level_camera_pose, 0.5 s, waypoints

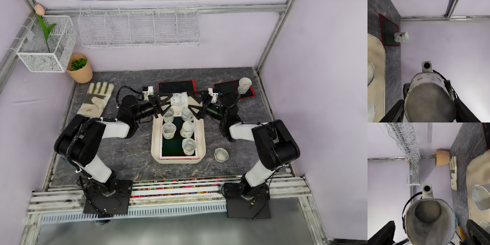R 48 706 521, -86 3 51, 0 100 -6, 91. L -46 702 519, 88 1 48, 1 -100 1, 56. Camera 916, 2 87 50, 100 -2 0
R512676380414503551500600494091 L489675380588501548501400501056

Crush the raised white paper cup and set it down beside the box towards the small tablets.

R511676380415504552500600494092 L491676379588501548501400501046
